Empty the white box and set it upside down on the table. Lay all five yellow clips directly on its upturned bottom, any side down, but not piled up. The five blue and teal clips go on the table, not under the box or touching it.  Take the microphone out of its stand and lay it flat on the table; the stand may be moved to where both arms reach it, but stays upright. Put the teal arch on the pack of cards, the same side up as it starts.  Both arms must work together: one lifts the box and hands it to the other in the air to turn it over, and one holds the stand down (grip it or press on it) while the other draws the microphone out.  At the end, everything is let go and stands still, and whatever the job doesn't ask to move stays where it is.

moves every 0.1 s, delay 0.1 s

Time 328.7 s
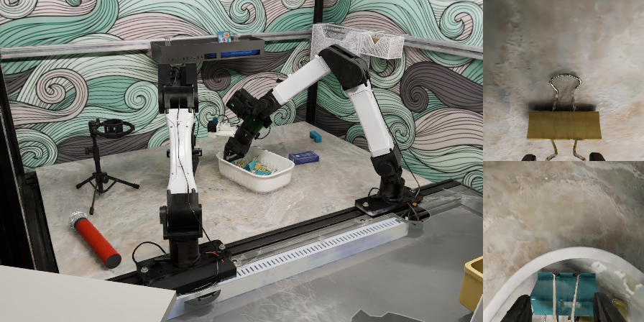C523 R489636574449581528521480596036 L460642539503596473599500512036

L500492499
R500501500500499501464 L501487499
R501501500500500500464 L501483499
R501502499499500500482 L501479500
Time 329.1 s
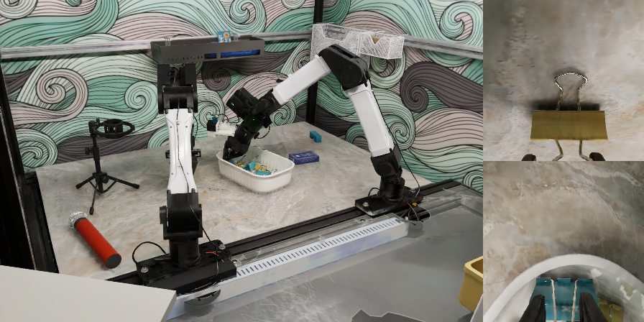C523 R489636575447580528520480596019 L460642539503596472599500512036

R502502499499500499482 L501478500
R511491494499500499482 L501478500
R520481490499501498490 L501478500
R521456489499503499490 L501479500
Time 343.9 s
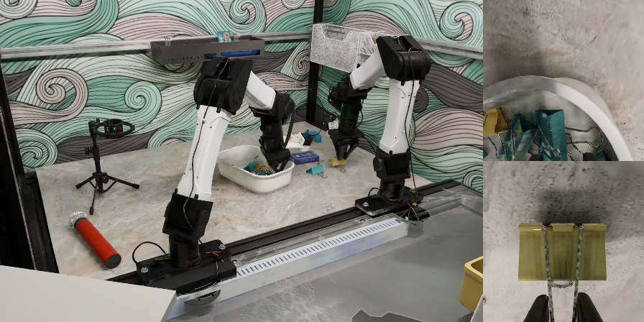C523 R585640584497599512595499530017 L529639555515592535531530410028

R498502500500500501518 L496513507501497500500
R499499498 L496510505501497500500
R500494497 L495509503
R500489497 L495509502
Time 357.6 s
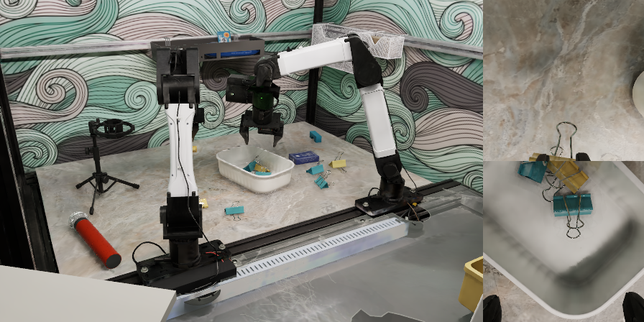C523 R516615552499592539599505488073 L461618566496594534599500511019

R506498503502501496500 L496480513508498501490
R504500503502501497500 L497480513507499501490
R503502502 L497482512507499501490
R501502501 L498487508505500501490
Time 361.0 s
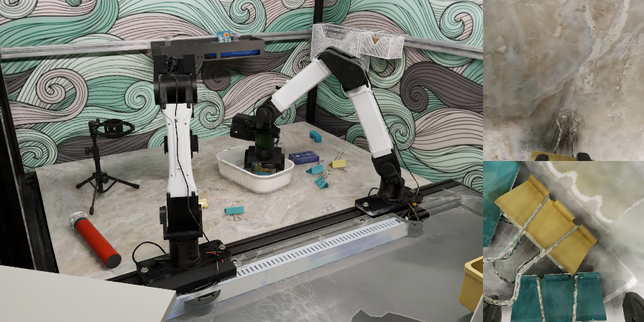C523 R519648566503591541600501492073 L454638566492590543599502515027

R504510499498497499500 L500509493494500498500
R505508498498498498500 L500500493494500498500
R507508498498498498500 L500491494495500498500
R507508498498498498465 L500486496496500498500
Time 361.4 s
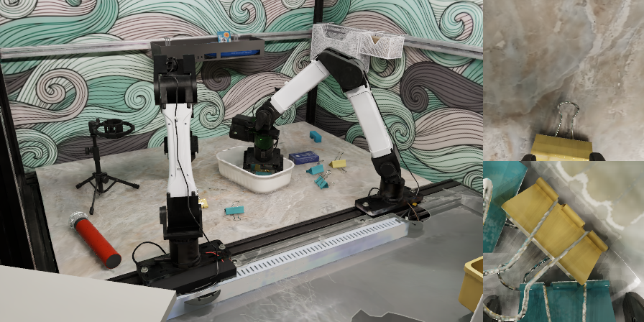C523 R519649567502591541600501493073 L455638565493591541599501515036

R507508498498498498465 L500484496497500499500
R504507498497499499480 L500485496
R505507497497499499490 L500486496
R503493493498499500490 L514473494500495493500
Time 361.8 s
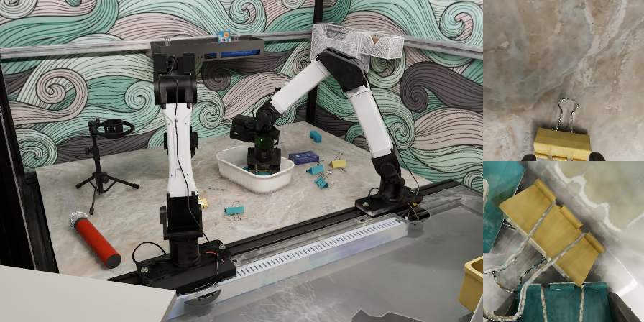C523 R519649567502591542600500494049 L455636565493592539599501515036

R501480488498499500490 L528460493502491487500
R501456487498498500490 L549449491504484479500
R500432488497496501490 L566445490505480474500
R499418506497492503490 L581459486504477470500
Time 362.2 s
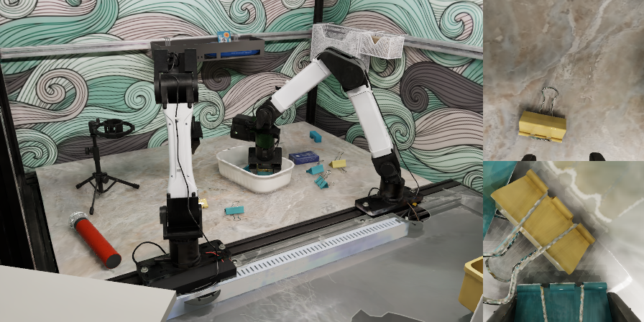C523 R520646566504592540600498495049 L462626564499591542597491523036

R504417523496488502490 L585474483503475469500
R516447547495483498490 L584488481501474468500
R525474565493480494490 L581495482500473468500
R526493571492477493490 L568495489501475472500
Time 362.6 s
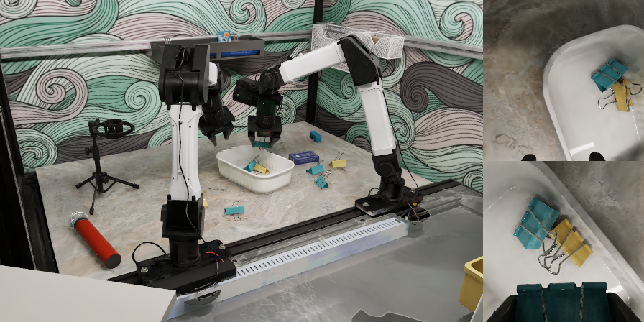C523 R518625573495592539600505502049 L486616560512587547588468536036

R518497572492473495490 L556491494502477475500
R508499565493472497490 L532490500502482483500
R505499557494473498490 L514492502502487489500
R500496531495479499490 L501495503501491494500
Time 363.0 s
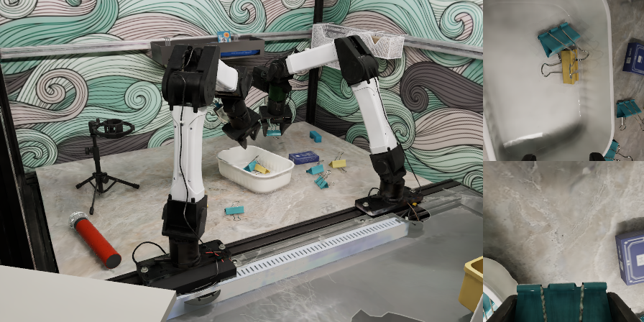C523 R529625602496595530598499518049 L507616556524583551569449550036

R496495510497484500490 L498497501501494497500
R494494495497489500490 L497498499500496499500
R494493494498493501490 L497498499
R494493496499495501490 L498499499
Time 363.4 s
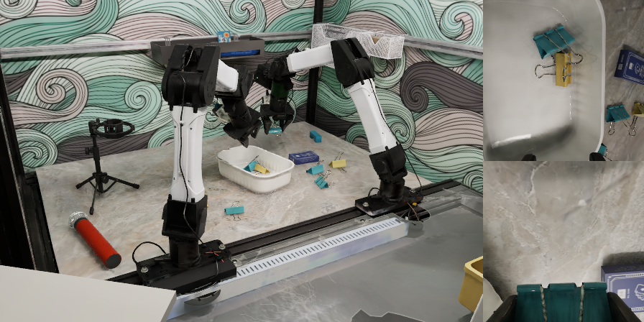C523 R530626608494596526595498530049 L508615557524581553565446553036

R494493497500497502490 L498500499
R494493498 L499501499
R496495498
R498495500
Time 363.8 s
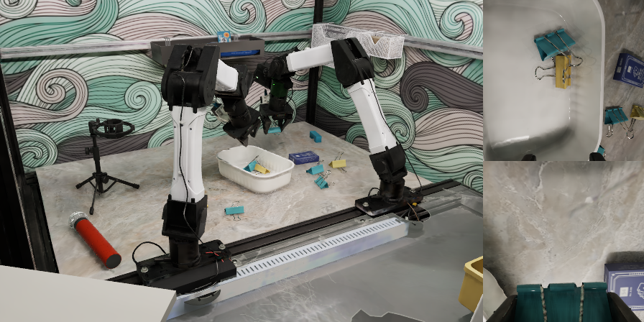C523 R528625607492597525594499533049 L507614557523581554564446554036

R499496501
R500497501
R500498501
R500498501
R501498501
R501498501
R501498501
R501498501
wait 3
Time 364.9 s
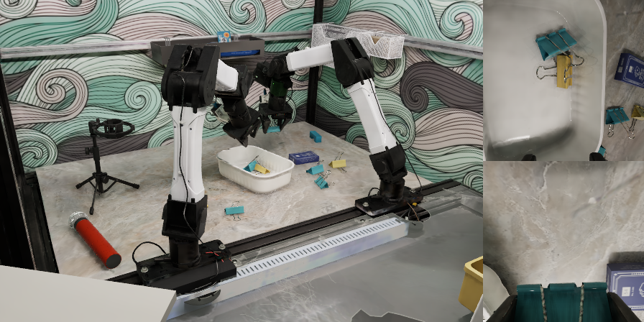C523 R528625607491596525594500534049 L507615557523581553564446555036

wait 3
R502517506 L503508506
R503535512 L506515513
R504556515499500499490 L512529525500501500500
R505571518 L517542536499501501500
R502571515498499498490 L519547542
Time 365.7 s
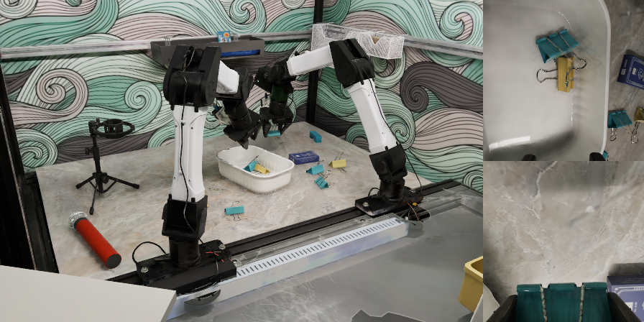C523 R529631610491596527595500533049 L508620559523582552564447556036

R500566507498498498490 L521542544503501500500
R498544502498497499490 L518533540506501499500
R497526502 L516528538507500498500
R498518501499498500514 L513523533506500498500
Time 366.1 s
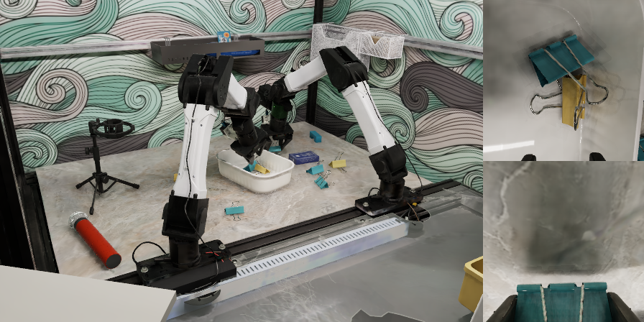C523 R530645613492596526595499532049 L512634567522584549565450557036

R500519498498498499514 L512520530506500499500
R502519496497498498511 L511514524505500499500
R503520495497499497500 L509511519504500499500
R504513494496499497500 L507507514503500499500
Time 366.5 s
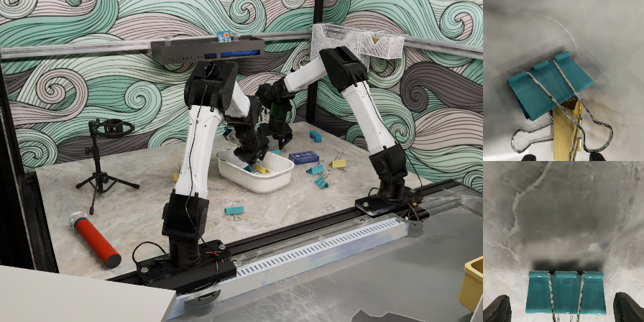C523 R528645615490595528594501533061 L514641574523583551565448555036

R504504494497499497500 L505505512
R503489496 L504505510
R502479497 L504505509
R502470499 L504506509501500500464
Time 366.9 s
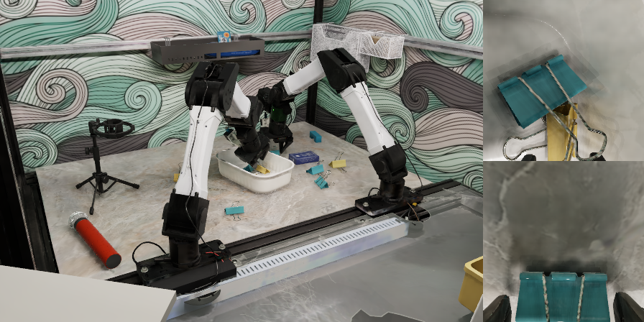C523 R529648613492596525594499534061 L515641575523582553565447554036

R499463502 L504506509501500500464
R499460502 L503505507501500500485
R499459501 L500508500
R500460500 L500500486
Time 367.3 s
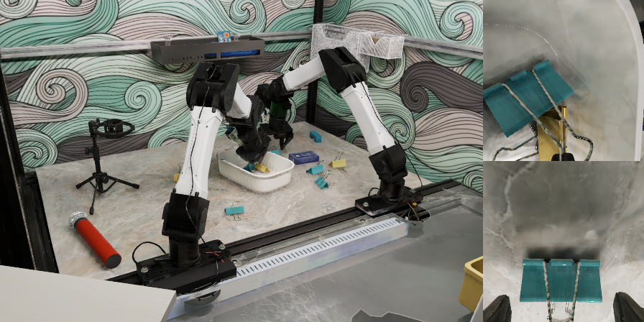C523 R530644613494597523594498534061 L516640578524580555565445553002

R500462501 L500493473497500501500
R500466501 L500471468496501501499
R500469501 L499449466494503502499
R497458486505509508500 L498424477496505502499
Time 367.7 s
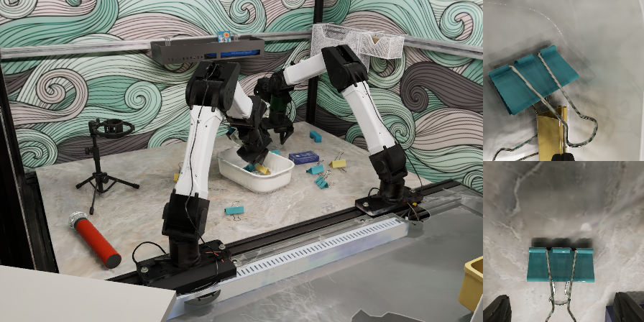C523 R530639613494597523594498534061 L517639573523582553566447553002

R494445472508518514500 L497404488499506501499
R490436450511528521500 L489405478501510501499
R484434439514536526500 L480419459499513502499
R482450431515541529479 L466454432495516504499
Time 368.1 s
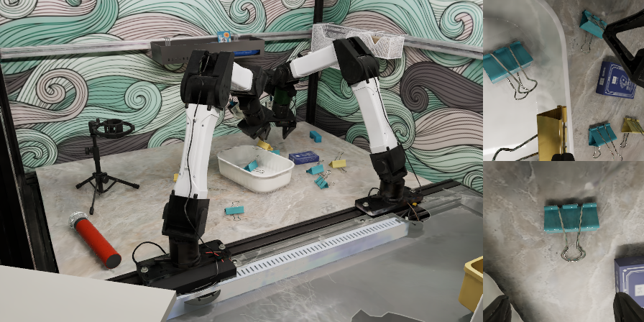C523 R529628601488595529598506521061 L517616571525582552569448549002

R484466430514545530479 L456478422494518505499
R486478432513548531488 L452496415493519505499
R488480435513550531500 L455499416494521504499
R491478448513547530500 L460495420497522503499
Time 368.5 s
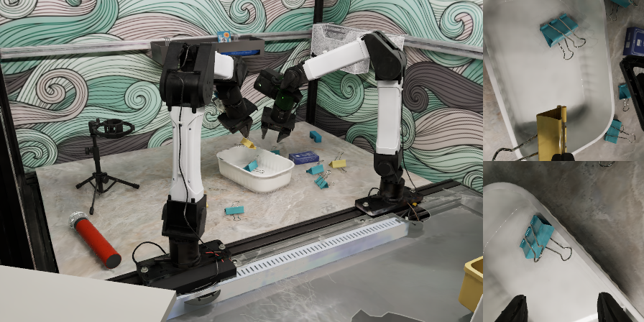C523 R524620573479587544596528491041 L503609549526586543578455543002

R495478460513543527500 L462493420499523503499
R503480484510533520500 L462493419499523502499
R509484501508524513500 L463495418498524502499
R512488510506516507500 L467498422497523502499
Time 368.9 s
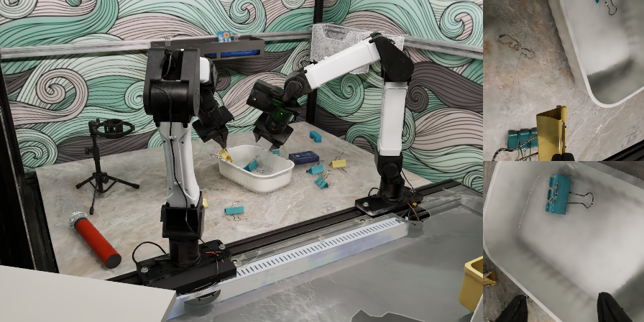C523 R519617557476578557581549467041 L487609527529589537586459531002

R510489509505510503500 L473500426496523502499
R510491507504507501500 L489501446497518500499
R509492506504505501500 L501500465498514498499
R507492505503504501500 L509499479499510497499
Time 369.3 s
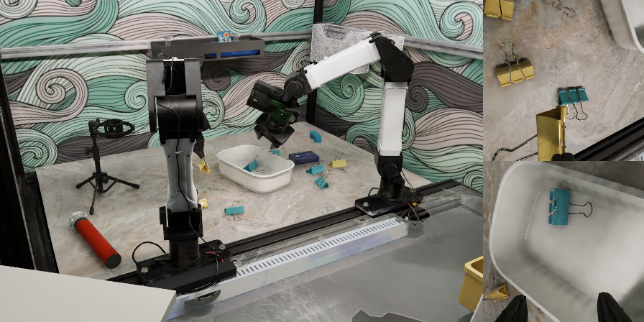C523 R520616558479576561576552462041 L476608511529591530591464521002

R504493503502502501500 L509498486500507496499
R503496502 L509498488500505496499
R501498501 L508498489500503496499
L507497491500502497499
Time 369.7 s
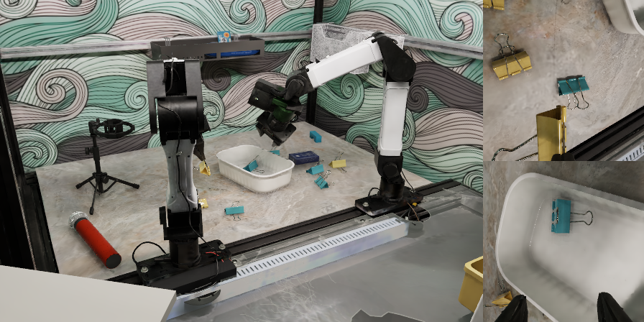C523 R521615559480574564574554461041 L477609508532591527592463515002

L504497494
L502498497
L501500499
hold
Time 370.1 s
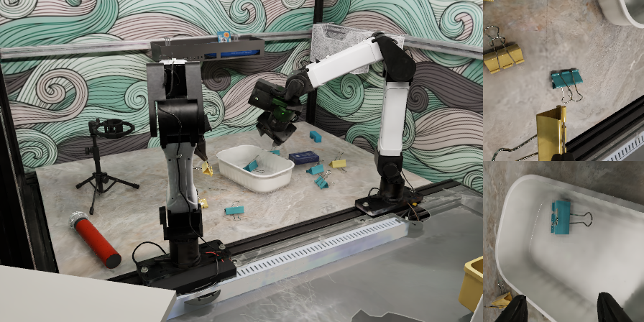C523 R522615559480574564574554461041 L479608506534590527591461513002

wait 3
R496508506499500499493 L495516497502500500499
R493515512499501499493 L492532494503500501499
R487529523498502497500 L491548492505500501499
R480543529497502496500 L491552497508501502499
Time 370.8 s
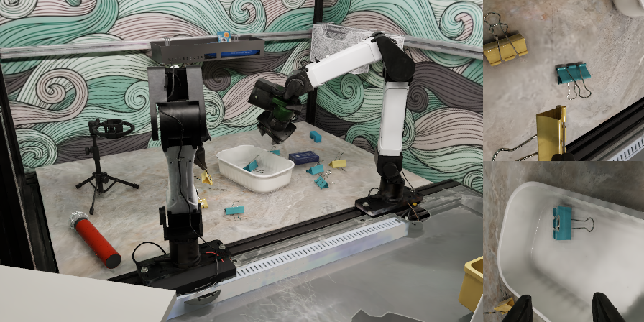C523 R522615562481574565573554459035 L478615502535590525591461515002

R477551533497501495500 L499546506510501502499
R474549534497500498500 L506539514510501502499
R474539530498498501500 L507527519510501502499
R475533527498497503500 L505521520509500502499
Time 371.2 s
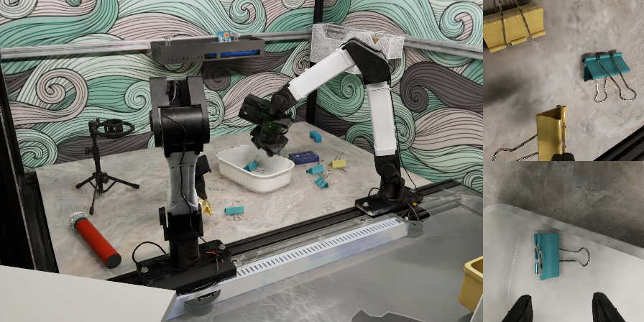C523 R520631573491577563575547453035 L479632498535590526591461513002

R478527521499496504500 L500512518507498502499
R480524518499496504500 L498506515505498502499
R483520513499496503500 L496501512503498502529
R485517509499496502500 L496501509502498502529
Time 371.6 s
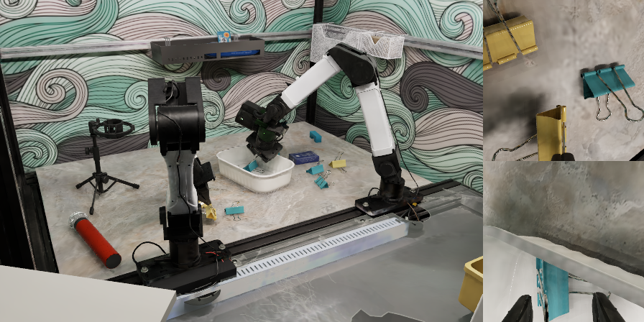C523 R517638580490577563574548453035 L481637501535589530591460511002

R488513504499497501500 L496497506501498502520
R489510501499497501500 L497492505
R491508500 L497488504
R491508500 L497484504
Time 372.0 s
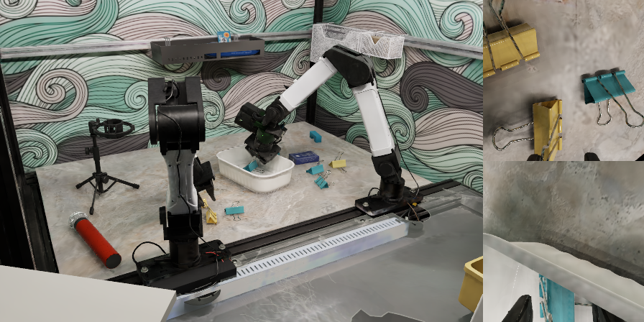C523 R515640582488577563574549454035 L480636502534588532591460511029

R492508499499498500465 L497483505
R492508499499498500465 L498484504
R494507499499498500486 L498488502
R508518494496498494500 L498489502
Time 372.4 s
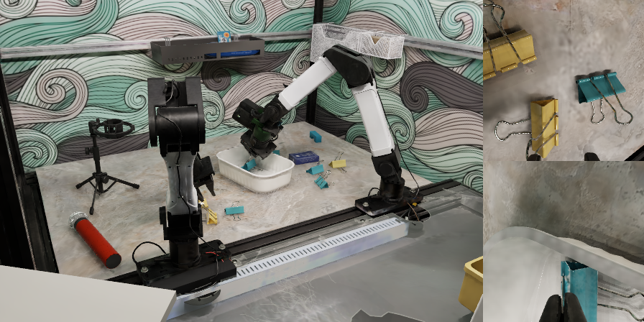C523 R511638584484575565571554456001 L480633502534588532591461511029

R509502487497499495500 L502478516497495503500
R510489479497499495500 L505466530493490504500
R511462480498499495500 L510459551489484506500
R510437480497499496500 L511462561485477507500
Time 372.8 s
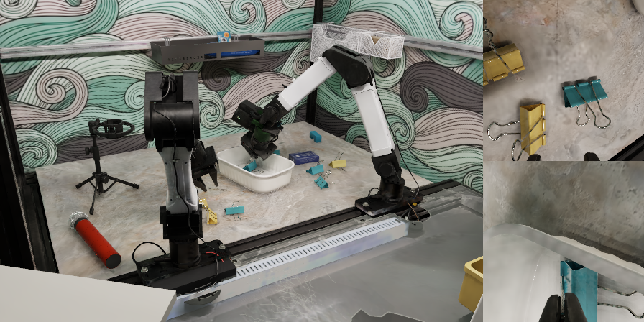C523 R512638582486576563574551456001 L483626508532590530592462514029

R506411489 L512476565482473508536
R502395497501501503500 L511487566481471508536
R520412513500500501500 L509494564480471509519
R540436527498499497500 L509496563480472509500
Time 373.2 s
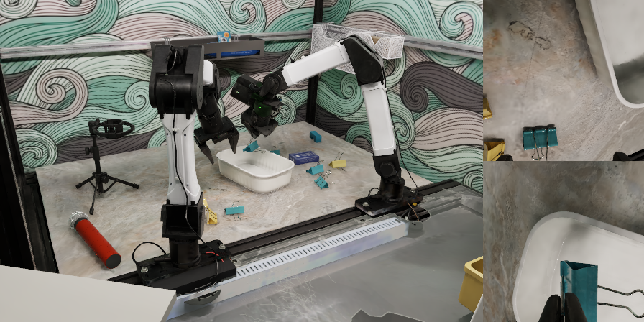C523 R511615579485577562576549457001 L490616533523595522588470536065

R560468544496498494500 L507497551482476509500
R565482555497497494500 L504498537484479508500
R559488556498494496500 L498502511486485507500
R553491554499491497500 L494504496489490506500
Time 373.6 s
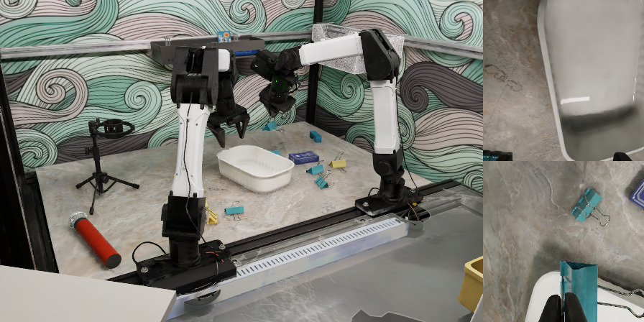C523 R527606593491580559576543452001 L495614553515598515581479555065

R548489556500490499500 L492505488491494505500
R546487558501489500500 L493504490494497504500
R541486554502490501500 L495504496496498504500
R533486552503490501500 L495503498497499504500
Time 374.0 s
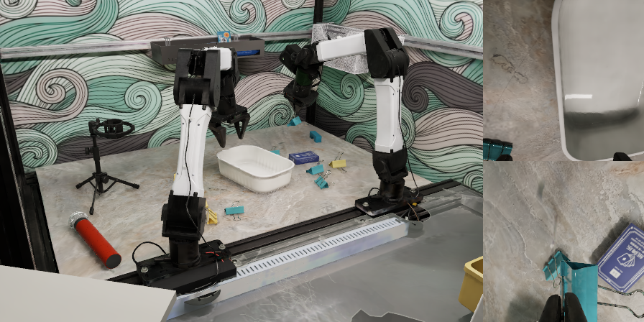C523 R551608613496585552579535450001 L494614553512599509577485562065

R513485536504490502500 L496503499498499503500
R498486520505491502500 L498504499
R489484508505493503500 L499503499
R488483507506496503500 L500502500
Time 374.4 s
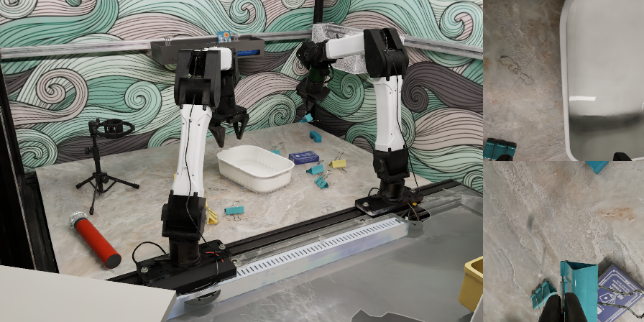C523 R560609623494586550583532454001 L493615553510599508577487563065

R490483507506498504500 L500502500
R491483507506498503500
R492485507506499503500
R495488505505499503500
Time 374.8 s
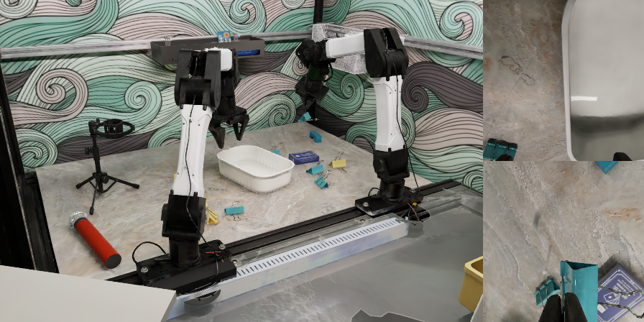C523 R558607623492586551583534457001 L493615553509599507577488563065

R497492503503500502500
R500494501
R501495500
R501495500
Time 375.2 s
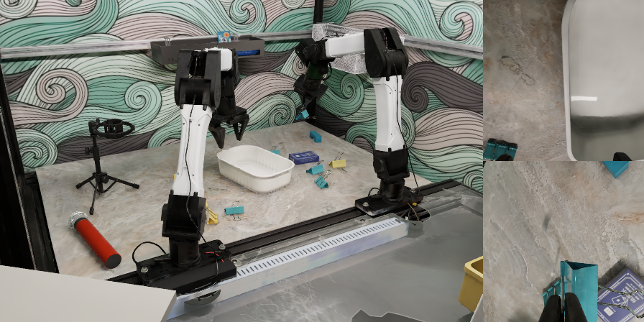C523 R557605624490584553583536458001 L493615553509599507577488563065

R501496500
R501496499
R501497499
R501497499
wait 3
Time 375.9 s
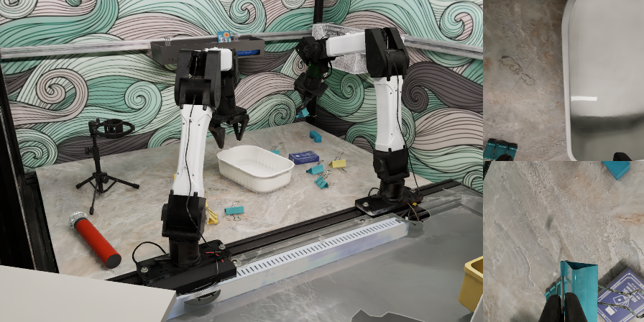C523 R557604624490583554583537458001 L493615553509599507577488563065

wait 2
R505520504 L503511499500499500477
R509539507 L505522499500497500477
R512563511 L509540499500496500487
R514578514498500498499 L511547503501495500500
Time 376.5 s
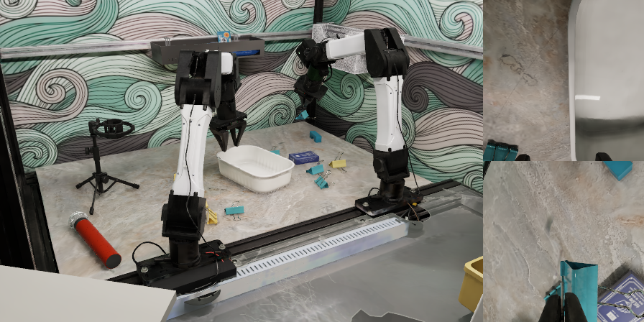C523 R558609625490583555583538458001 L494620551509600504576491564043

R502574518 L511546508503496499500
R490570519 L508543513504497500500
R487558514 L506540514504497500500
R487548509 L505538512503498500500
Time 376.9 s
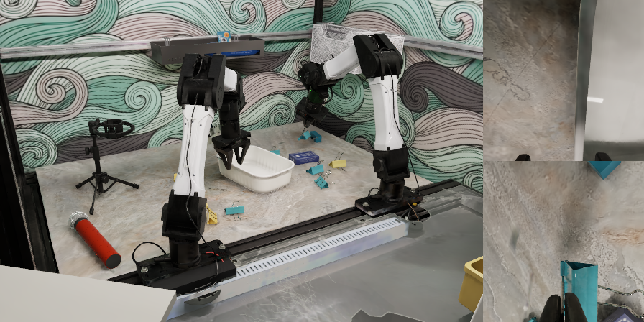C523 R561627629492585553582536456001 L496632550509600503575491565043

R492534504 L503528509503498500500
R496525501 L502519508
R500520498498499499530 L501511506
R501520495497499498530 L501508504
